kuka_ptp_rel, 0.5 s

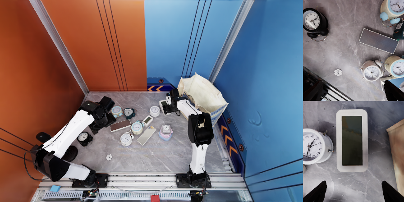R joints 12 115 89 -38 -2 -6, 471 -203 92, 41 12 -90, 30 -96 0, 90. L joints -24 84 83 -82 -13 -63, 259 231 211, 20 17 -97, 64 -77 0, 94. Camera -120 -59 901, 65 0 -76, 0 -100 0

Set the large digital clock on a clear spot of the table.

R: PTP_REL {A1 -0.19, A2 0.61, A3 -9.16, A4 15.01, A5 -1.14, A6 -0.32}
R: GRIP(91.1)
L: GRIP(94.0)
